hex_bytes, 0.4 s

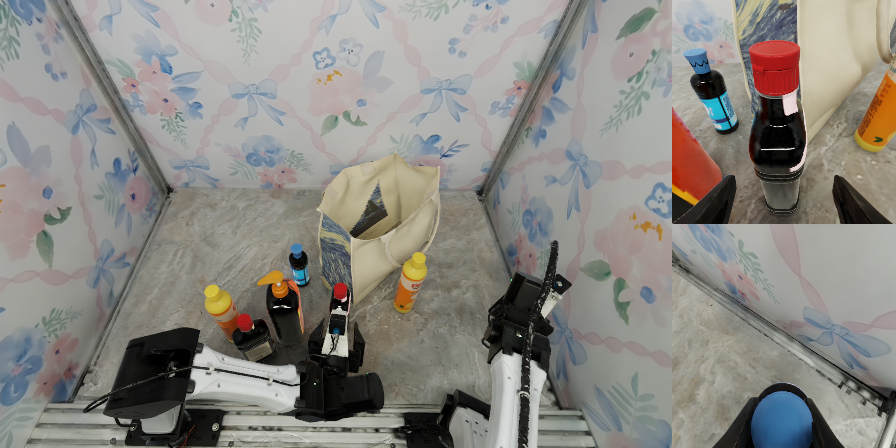R 421 681 309, 62 63 46, 58 2 -81, 31. L 8 723 295, 12 29 95, 99 1 -12, 70. Camera 856, 0 77 64, 100 0 0

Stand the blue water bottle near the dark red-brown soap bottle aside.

6D18168A17E979C7CBFFF80C80680180A7FB8013D3
